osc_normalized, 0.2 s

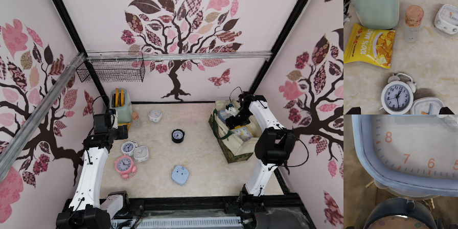R 387 -321 158, 7 11 -99, 34 -94 -8, 83. L 317 333 250, 69 4 -72, 6 -100 0, 70. Camera -116 60 891, 64 -1 -77, -2 -100 -1

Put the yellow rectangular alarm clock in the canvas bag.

[-0.017, 0.000, -0.060, -0.001, 0.018, 0.004, -0.28, 0.000, 0.000, 0.000, 0.000, 0.000, 0.000, -0.55]
